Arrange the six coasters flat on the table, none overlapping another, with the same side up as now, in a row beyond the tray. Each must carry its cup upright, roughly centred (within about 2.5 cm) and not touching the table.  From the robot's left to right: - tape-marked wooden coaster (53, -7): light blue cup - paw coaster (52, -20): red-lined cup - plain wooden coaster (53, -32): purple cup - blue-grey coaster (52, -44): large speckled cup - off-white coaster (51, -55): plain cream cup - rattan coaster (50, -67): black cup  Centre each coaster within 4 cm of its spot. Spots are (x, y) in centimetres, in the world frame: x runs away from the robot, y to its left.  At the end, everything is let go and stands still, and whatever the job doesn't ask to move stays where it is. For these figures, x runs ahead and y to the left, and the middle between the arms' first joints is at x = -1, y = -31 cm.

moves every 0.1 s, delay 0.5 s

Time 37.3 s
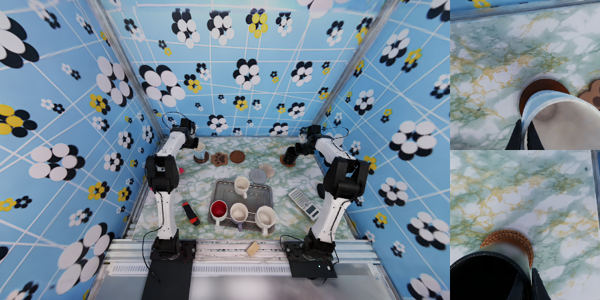C551 R616679387509590543599497485007 L444678399505590543599500487007

R495505500500498503494 L500504499
R496505499499498503494 L500504499
R498504499 L500504498
R499502499 L500504498
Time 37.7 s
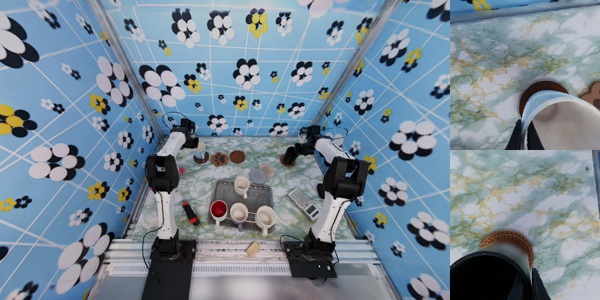C551 R616679387509590543599497486007 L444678399505590544599500487007

R499502499 L500504498
R499501499 L500504498
R499502499 L500503498
R500501499 L500503498
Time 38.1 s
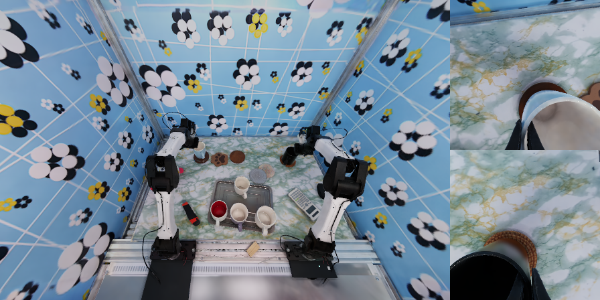C551 R615680388506590543599500487007 L444678400506589544599500487007

L500503498
L500503498
L500503498
L500503498
L499503498
L499503498
L499503498
L500503498
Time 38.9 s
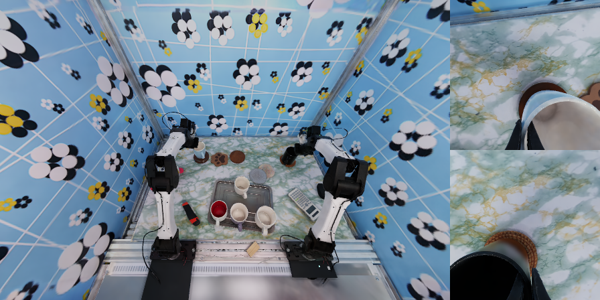C551 R615680388505590543599500488007 L444678400506589544599499487007

L500503498
L500503498
L499503498
R499501498 L499503498
L499503498
R499501499500501500518 L500503498499500500518
R499501499500501500518 L500503498499500500518
R500501499500501499514 L500502498499500500514
R502501498 L500498500
R502501498 L500497501
R502501498 L500497501
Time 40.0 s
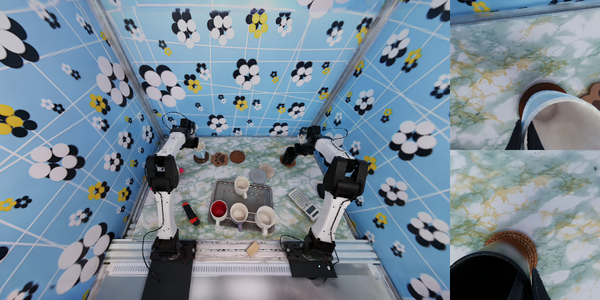C551 R615680388505590543599501488010 L444678400506589545599499487010

R502500499 L500497501
R502498500 L500497501
R502489498 L500489498
R502480496 L500480496
R500460490500500500500 L499460489
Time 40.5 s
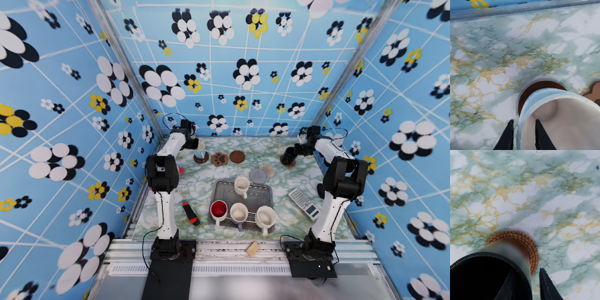C551 R615681387504590543599501488024 L444679399506590543599499487023

R499441484498500500500 L498440483501502500500
R486438478493500501516 L504436465501504500500
R472447471487500501516 L510436448502507500500
R453477457481500502517 L519452429502508500505
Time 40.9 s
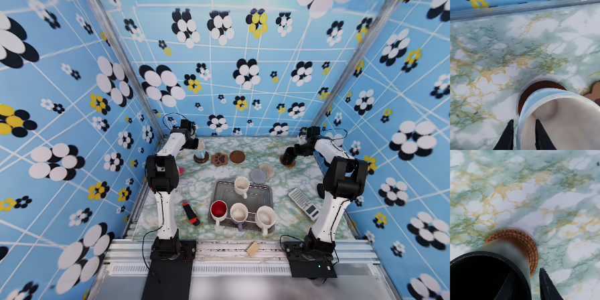C551 R615681387505591542599501487024 L444679399506590543599499487023

R435503447477500503509 L525471421501509500505
R429519443476500503514 L532486421501510500500
R432521445477502502510 L532490427503509500500
R438518450480503501516 L530490430505508499500
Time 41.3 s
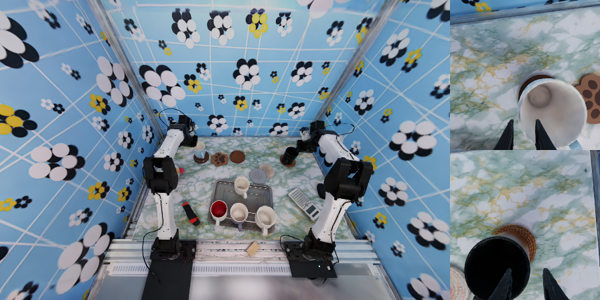C551 R614666385505592540599501486039 L444666392507590542599499485023

R440516452481504501511 L528488431506507499500
R440516452481504501515 L527489431506506499505
R439517453481505501510 L526493430505505499505
R440522453481505501513 L524500429504504500505
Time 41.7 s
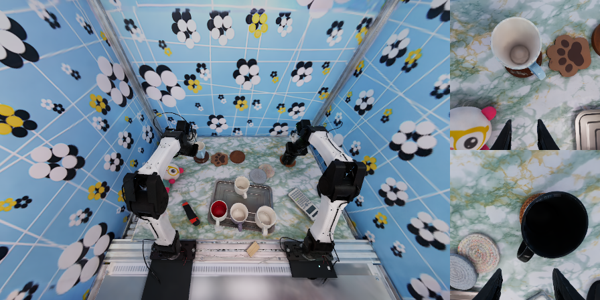C551 R590672372501598518599501490057 L453661364511592538597499475028

R442528453480505501508 L522506428503503500500
R453532457479504501511 L520511430502502501500
R464530463479504501508 L517515432501500501500
R480526472483504500505 L511516443500498501500
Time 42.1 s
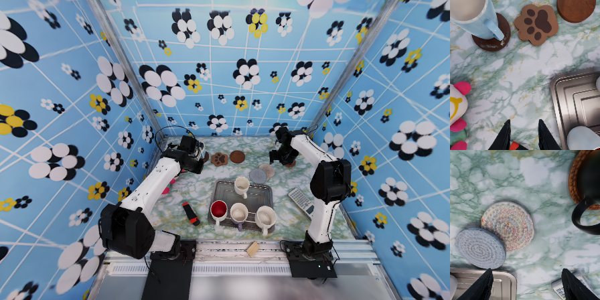C551 R569677360500600503599500490076 L464659340517591539593498464032

R489523478488504500500 L505516453500496501500
R496518484492503500500 L499512470501494502500
R498517486494502500500 L496509480501493502500
R497512490495500500500 L493505492501493502500
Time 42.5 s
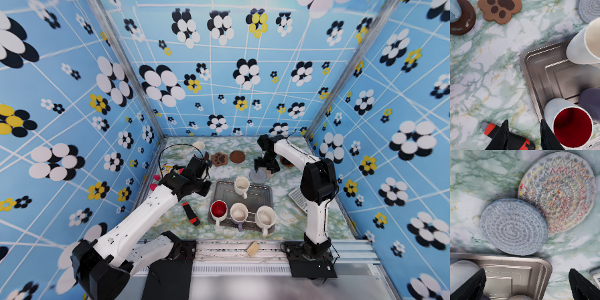C551 R551686350498599489599500489091 L475662315523589539588498453034

R497508492496500500500 L491503497502494501500
R497505492496499500500 L490502500502495501500
R498505491495499500500 L491502500502496502500
R498505490494499500500 L491501501502497502500
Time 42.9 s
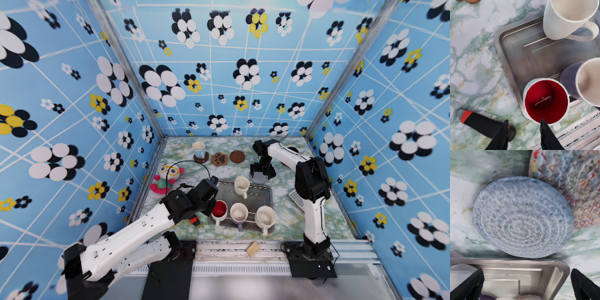C551 R550692347498598482599499486091 L479666302524590537587497450034

R499504490494499500500 L492501500502497502500
R499504490495499500500 L493502500
R500501492496499499500 L495501500
R501500494 L498501500
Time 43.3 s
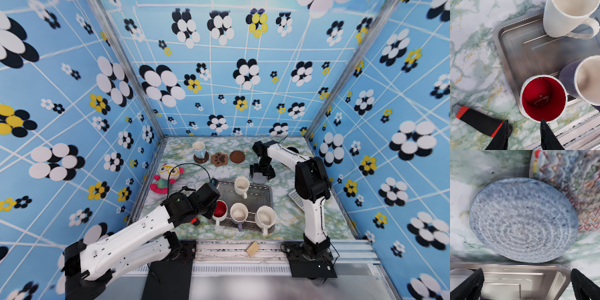C551 R549692347497599483599500485091 L479666301523590538588497453034

R501500496
R501500498
hold
hold
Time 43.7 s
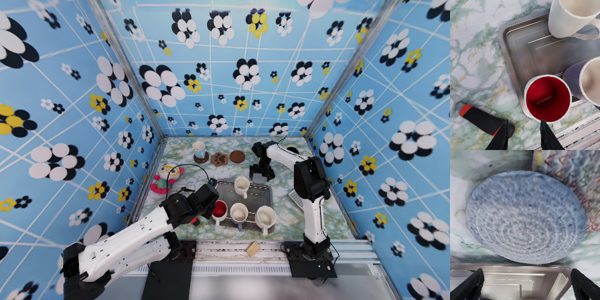C551 R549694346497598480599500486091 L477667301521589540589499455034

hold
hold
hold
hold
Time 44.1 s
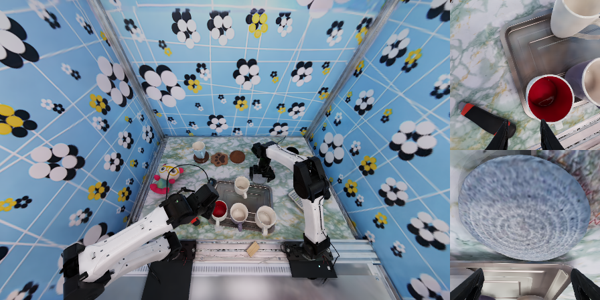C551 R549694344498598478599499486091 L477667301520589540589500455034

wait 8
R500506501
R501513501
R501517501
R501521500
R501519500
R501516500
R501513500
R501511500
R501509500
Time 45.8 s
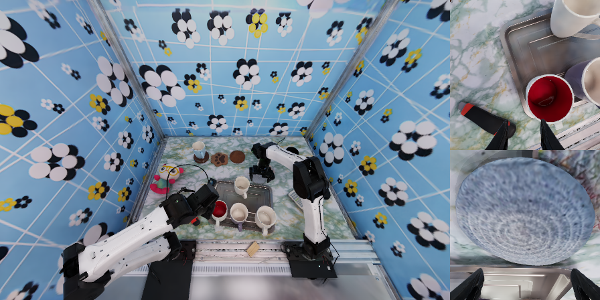C551 R549697344498598478599499486091 L477667301520589540589500455034

R502508499
R502507498
R502506498
R502506498
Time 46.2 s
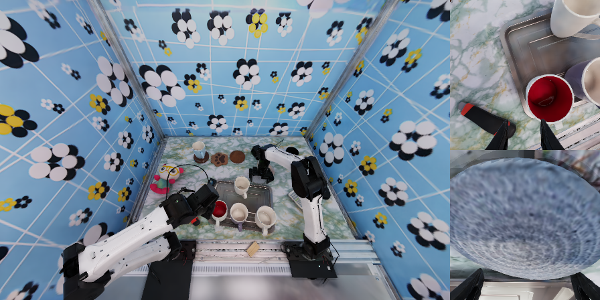C551 R549699345498598479599499486091 L477667301520589540589500455034

R502505498
R502505498
R501503499
R501502499
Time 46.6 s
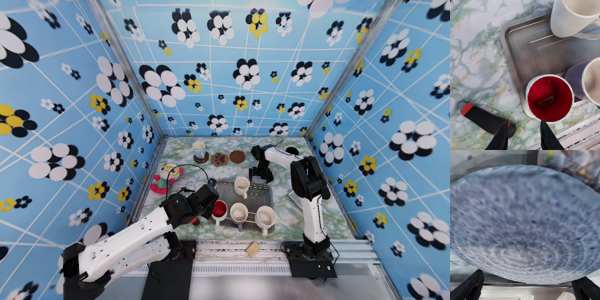C551 R549700345498598479599499486091 L477667301520589540589500455034

R501502499
R499502503500501500500
R497502507
R492502515500503500500
R487501523500505500500
R484501528502507500500
R483501530503508499500
R486501530506508498500
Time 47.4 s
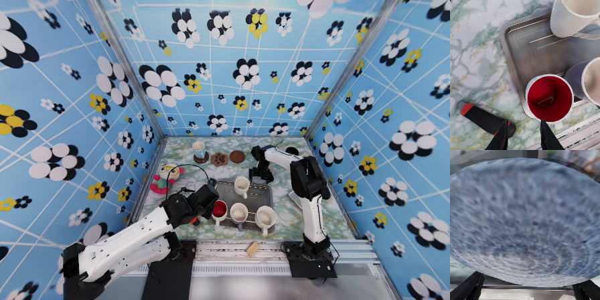C551 R548701345497598479599500486091 L477667301521589540589500455034

R487501530509508498500
R491501530512508497500
R493501534514508496500
R496501539515508495500
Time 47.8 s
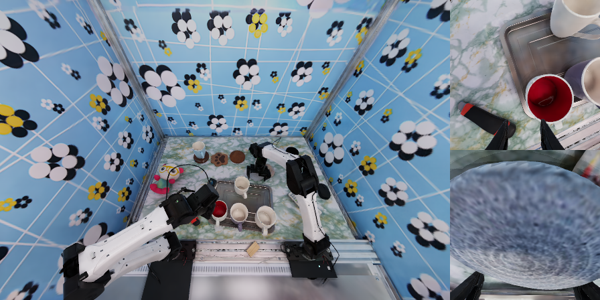C551 R545701352496598479598500482091 L477667301521589540589500455034

R499500541516508495500
R504500542516509495500
R507500541515509494500
R510499542515510494500
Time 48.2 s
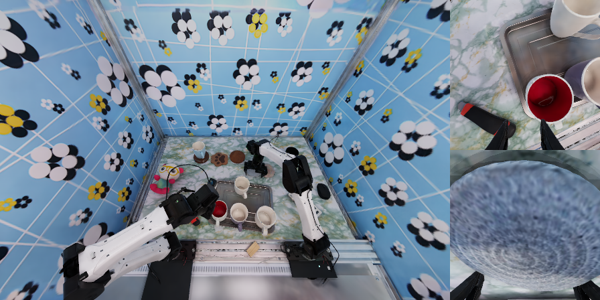C551 R542701359497599485597500476091 L477667301521589540589500455034

R513499541514510494500
R516499535511509495500
R517498531510508495500
R514499522507507496500
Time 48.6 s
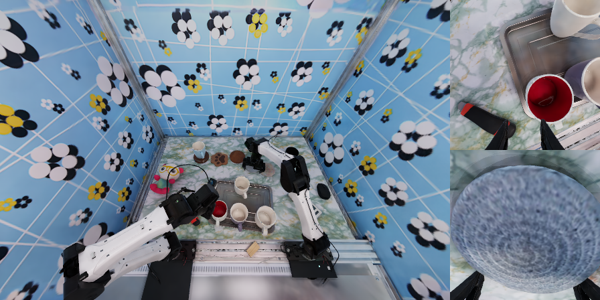C551 R541701368499600498596500471091 L477667301520589540589500455034

R510499515505505497500
R508499511504504497500
R507499509503504498500
R507499509503504498500
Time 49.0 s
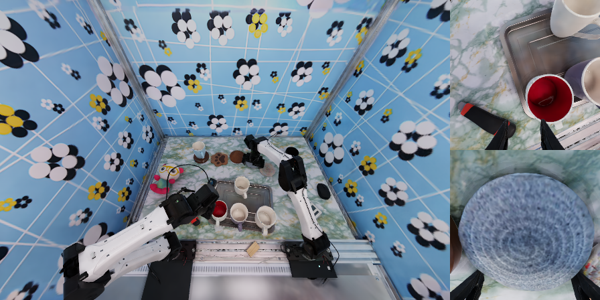C551 R543701377502600507594500466091 L477667301520589540589500455034

R507499509503504498500
R507499508503503498500
R505499505502502498500
R503500503
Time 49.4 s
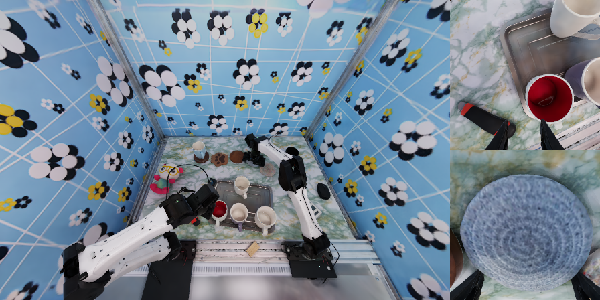C551 R544701378503600508594500465091 L477667301520589540589500455034

hold
hold
hold
hold
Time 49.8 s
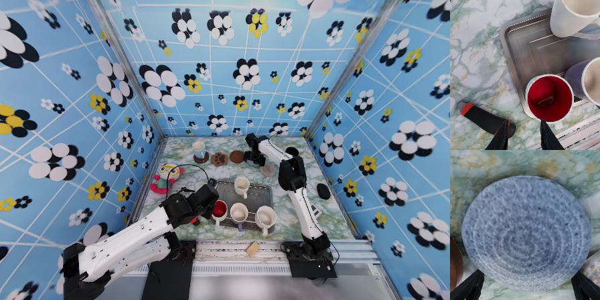C551 R545701380505599511593500462091 L477667301520589540589500455034

R498492495
R497484491
R496465487497502501500
R496447485495504503500
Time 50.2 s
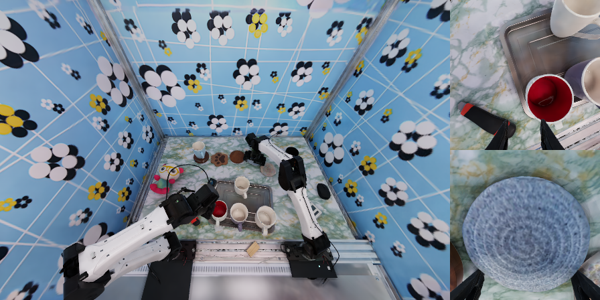C551 R546701381505599511592499461091 L477667301520589540589500455034

R507442472489508507489
R517454455483511511489
R530480433476512511488
R536484429479512513494
R524483444486511514493
R510484462492509515495
R495491482499506513500
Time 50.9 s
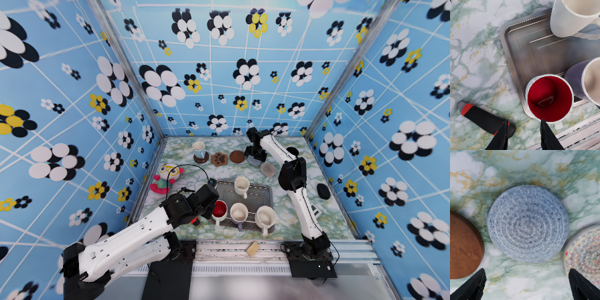C551 R547690378504600506590499456081 L477667301520589540589500455034

R490500487500503510500
R486500493502501509500
R485497498504500508500
R486491500505500507500
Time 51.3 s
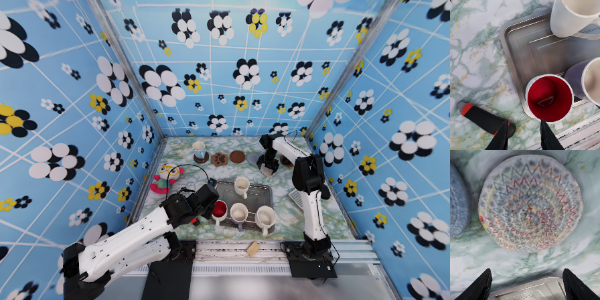C551 R563691358498598481582491444072 L477667301520589540589500455034

R487487499504500506500
R488483499504499506500
R488482498503499506500
R488482497503499506500
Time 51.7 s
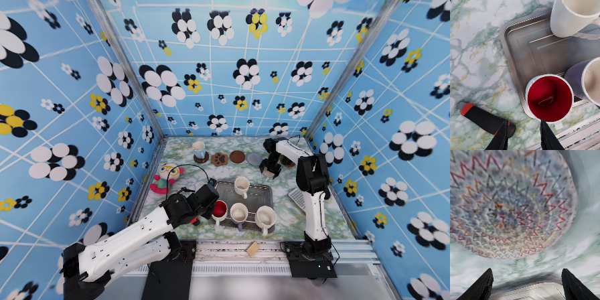C551 R563697355494597478581492442072 L477667301520589540589500455034

R488482496503499506500
R490483498503499505500
R492487499502499504500
R496494499
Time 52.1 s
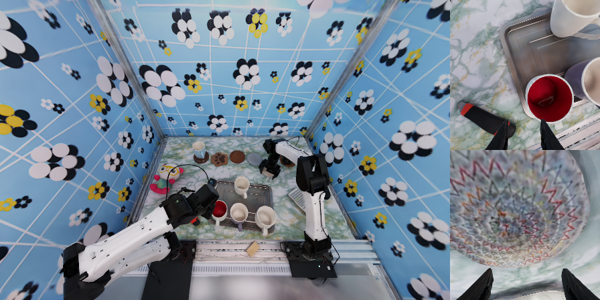C551 R563698355493598480581494441072 L477667301520589540589500455034

hold
hold
hold
R501501499
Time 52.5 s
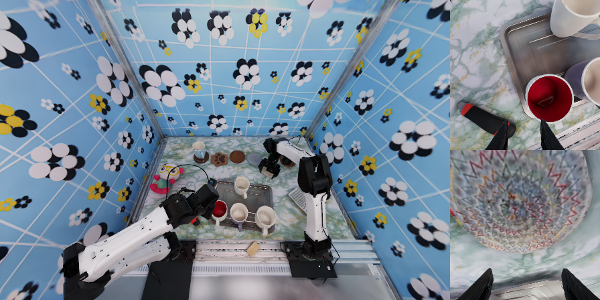C551 R561694355489598483581499441072 L477667301520589540589500455034

R501501499
hold
hold
hold
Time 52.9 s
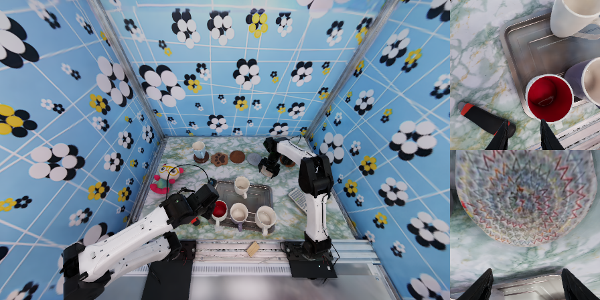C551 R560693355488598483581500441072 L477667301520589540589500455034

hold
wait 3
R499508501
R498515502
R498519502
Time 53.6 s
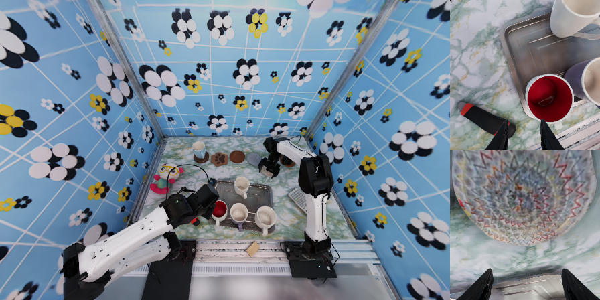C551 R560693354488598482581499442072 L477667301520589540589500455034

R498523501500501500500
R499525499
R499524499
R499521500
R499519500
R499516499
R499515498
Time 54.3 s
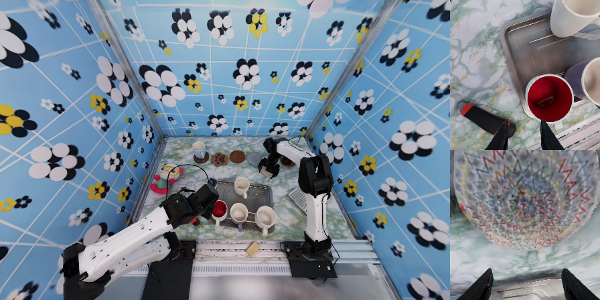C551 R560696355487598483581500442072 L477667301520589540589500455034

R499513498
R499513498
R501513500
R503513503
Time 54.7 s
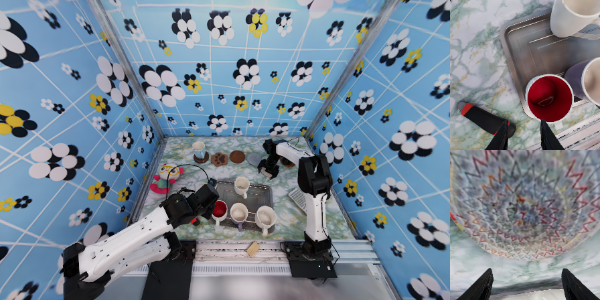C551 R560698355487598484581501442072 L477667301520589540589500455034

R506511507
R508507512
R513503519500498500500
R519503522499496499500
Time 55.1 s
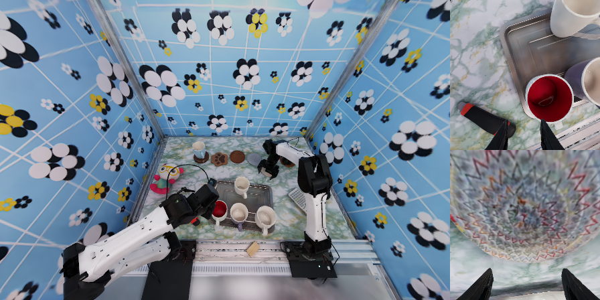C551 R560699355487598484581501442072 L477667301520589540589500455034

R524503524499493499500
R525503522499492498500
R524504521501491496500
R522504520503490494500
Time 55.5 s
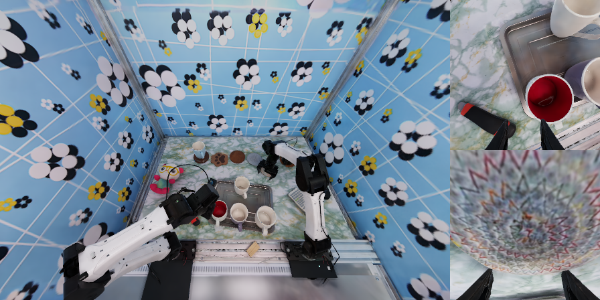C551 R560701358487598483582501442072 L477667301520589540589500455034

R520504521505490493500
R519504523507490493500
R519504526508491493500
R519504527509492493500
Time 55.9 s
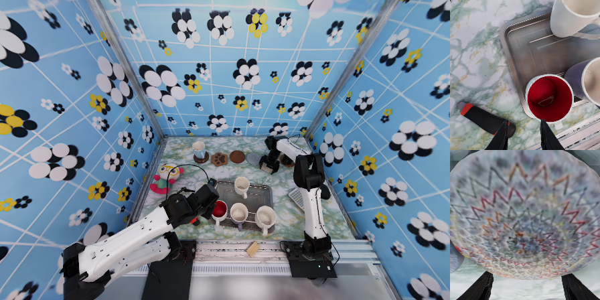C551 R566701367488598485585503447072 L477667301520589540589500455034

R517504526509493493500
R514504522507495494500
R511504517505497496500
R510504512504499497500
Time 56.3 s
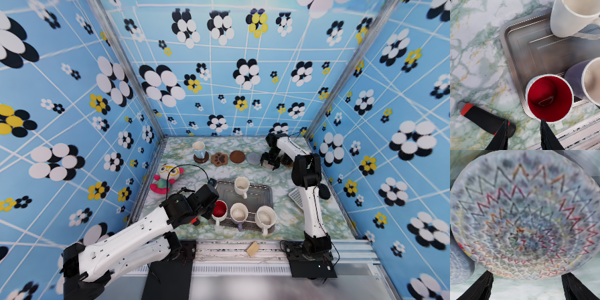C551 R569700374493599490590502456072 L477667301520589540589500455034

R509505507502500498500
R509505506
R508505506
R508505506
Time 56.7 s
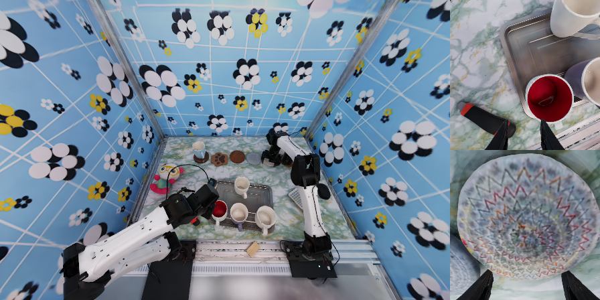C551 R571700379498600497592501461072 L477667301520589540589500455034

R507505505
R505503504
R502501503
R501501502
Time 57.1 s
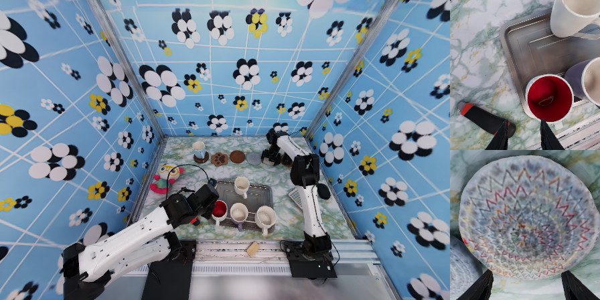C551 R571700380498600497592501462072 L477667301520589540589500455034

hold
hold
hold
hold
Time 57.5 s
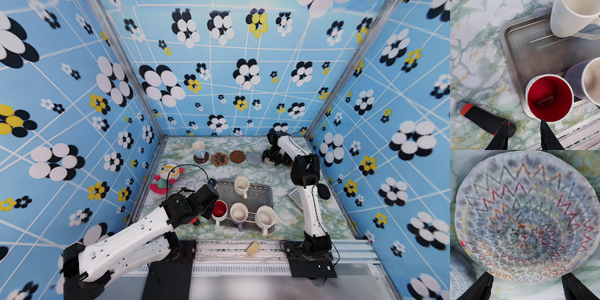C551 R573701381499600498592500461072 L477667301520589540589500455034

R498494496
R497487492 L500501500
R497470492501498500500 L501503501
R496454491502496500500 L502505502
R489442483506487500491 L502508502
R482432480512478501491 L502509502
R468431468516474502491 L502509502500501500500
R455438465518473502495 L502508502
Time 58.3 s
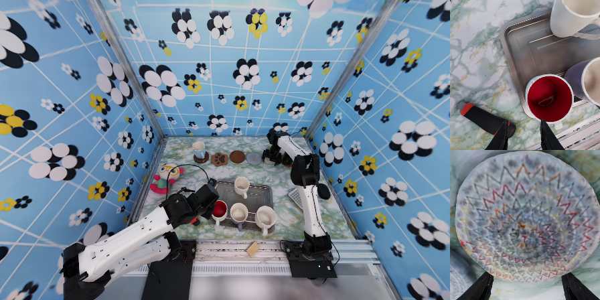C551 R573701381499600498592500461072 L477667301521589540589499455034

R448451461517474503493 L502508502
R447461461516475503495 L503508502
R450465461517476503492 L503508502
R452465461517476503494 L502509502
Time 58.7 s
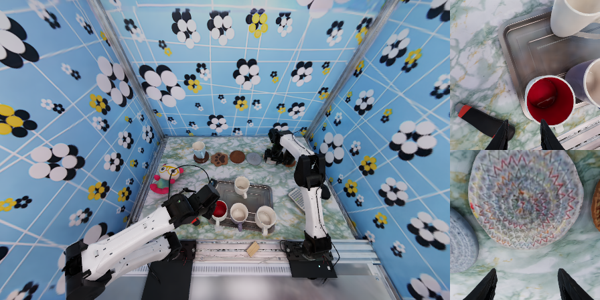C551 R571689373500600502597500475061 L477669302520589540589500455034

R451463460517477504493 L502509502
R450462459517478504495 L502509502
R453467460516480504493 L502508502
R456471461515480504495 L502508502500502500500
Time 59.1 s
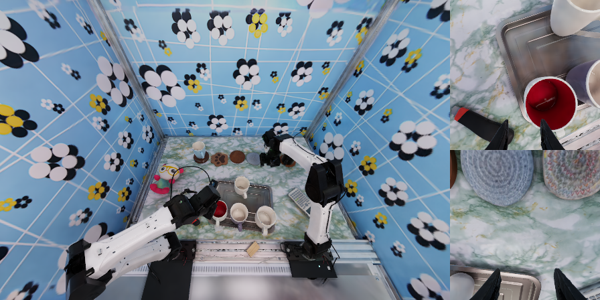C551 R555678358497599512600503502052 L478671302521589540589500454034

R467479471514482504494 L502508502
R475485480513483503500 L501508502
R484494492510489503500 L500507502
R488500500508493503500 L500506502
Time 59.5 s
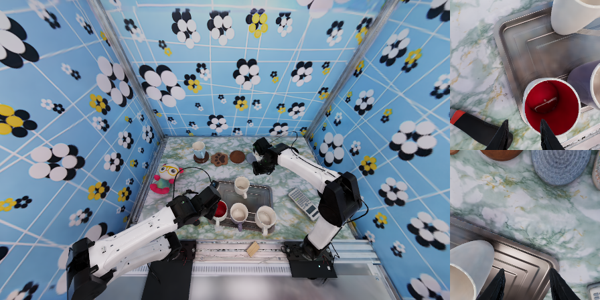C551 R539670343491597523596503528044 L479674302521589540589500454034

R491502502506496504500 L500504502
R492504503505498504500 L500504502
R493501501504498503500 L499503502
R494498500504499503500 L499503501
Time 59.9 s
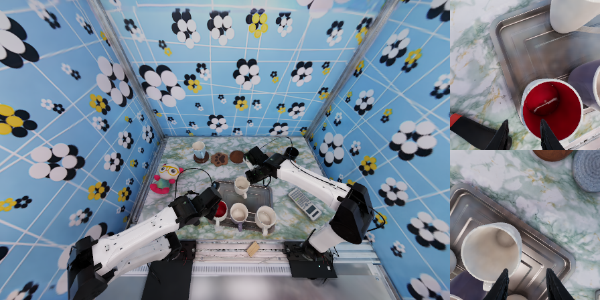C551 R530668335486594530590500544038 L479676302522589539588500453034

R495497499503499503500 L498502501
R496497497502499502500 L498502500
R496497497502498502500 L498502500
R496497497502498502500
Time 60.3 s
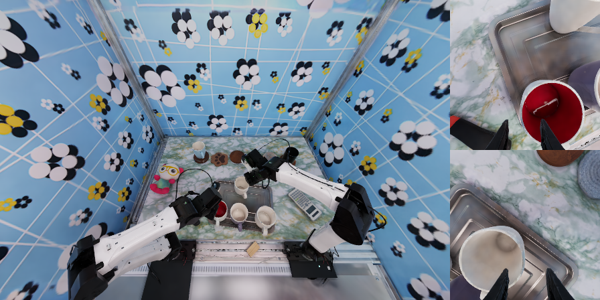C551 R529671336484593532589499546038 L480677303522589540588499453034

R496496497
R497494498
R498493499
R499493499
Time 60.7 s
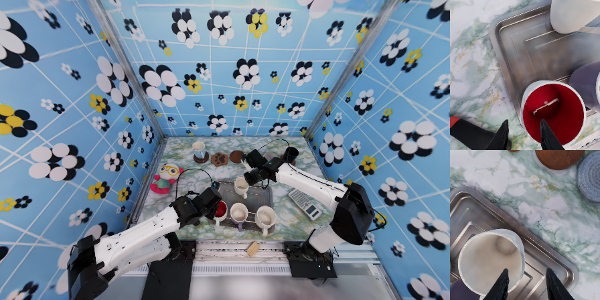C551 R529671336484593533589499546038 L479677303522589539588499453034

R500495499
R499498499
hold
hold
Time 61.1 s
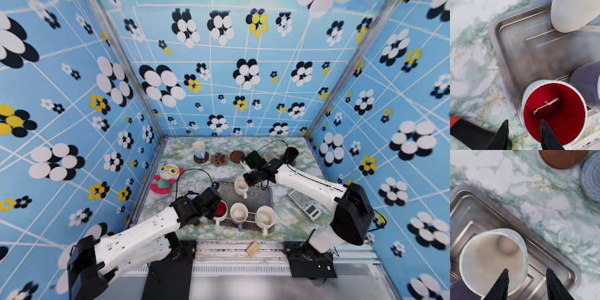C551 R528671336483593534588499547038 L479677303522589539588499453034

hold
hold
R499510502 L500509502
R499518504 L500517504
